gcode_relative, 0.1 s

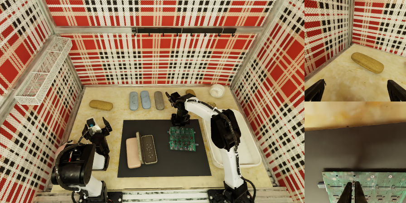R 377 -104 38, 0 0 -100, -7 -100 0, 4. L 349 369 137, 91 40 -7, 41 -91 8, 92. Camera -128 80 895, 64 -3 -77, -2 -100 1

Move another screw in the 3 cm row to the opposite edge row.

T1 G91 G1 X0.0 Y0.0 Z0.0 A0.0 B0.0 C0.0 S0.0
